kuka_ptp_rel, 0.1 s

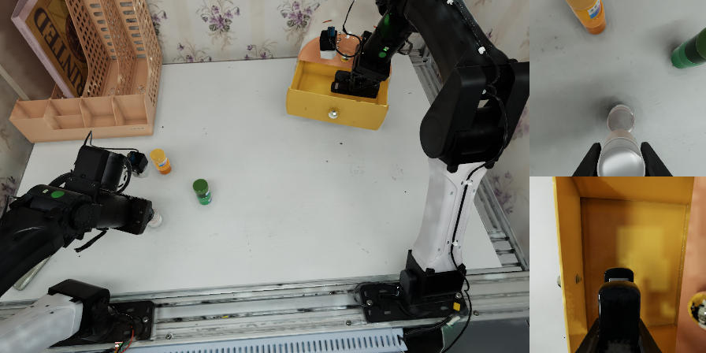R joints 2 121 122 -82 -13 -69, 434 -244 192, 16 23 -96, 95 -31 9, 26. L joints -19 55 30 -40 0 0, 205 233 77, 40 -13 -90, -33 -95 -1, 34. Camera -122 -8 718, 53 -3 -85, -7 -100 -1

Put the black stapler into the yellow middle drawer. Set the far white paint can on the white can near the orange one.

R: PTP_REL {A1 -0.07, A2 -0.14, A3 -2.90, A4 2.62, A5 -0.11, A6 -0.05}
R: GRIP(20.6)
L: PTP_REL {A1 0.13, A2 0.52, A3 -0.68, A4 1.08, A5 0.14, A6 -0.05}
L: GRIP(29.0)
